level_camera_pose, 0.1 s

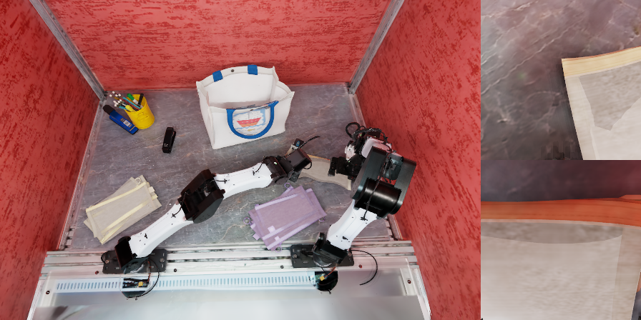R 381 914 409, -8 99 6, 96 9 -25, 91. L 188 920 461, 31 77 56, 87 0 -49, 3. Camera 934, -1 88 47, 100 1 0
R595728352492599506596509475091 L547730365531577556587500451003

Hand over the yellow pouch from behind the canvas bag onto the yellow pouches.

R595728352492599506596509475092 L547732365530578555587501451003
